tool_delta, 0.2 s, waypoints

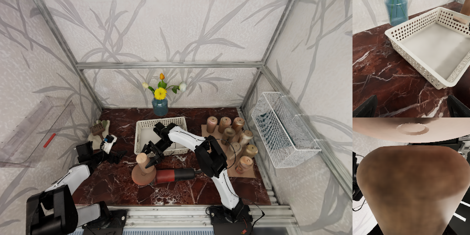R -163 669 290, -72 9 -69, 69 -1 -72, 57. L -334 751 408, 53 48 70, 80 -1 -59, 95. Camera 878, -1 76 65, 100 1 0

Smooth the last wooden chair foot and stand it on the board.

R516501501500500500460 L500500500500500500501
